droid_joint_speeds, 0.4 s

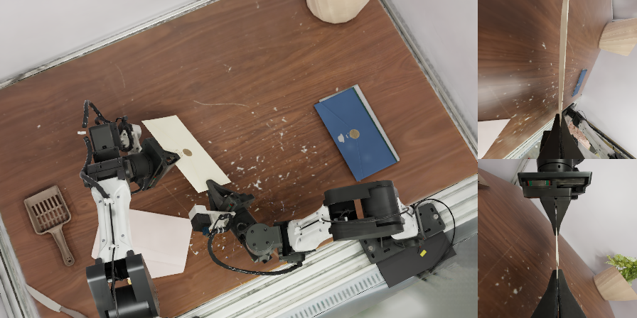R joints 73 116 45 67 62 -47, 269 62 122, 97 21 -11, 22 -64 73, 2. L joints -12 103 77 -45 45 -35, 360 111 137, 8 -74 -67, 23 -64 73, 2. Camera -50 149 1398, 26 -13 -96, -43 -90 0

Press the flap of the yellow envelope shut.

[0.01, 0.00, 0.00, 0.02, 0.01, 0.00, 1.00, 0.06, -0.05, 0.04, -0.11, 0.02, 0.08, 0.70]
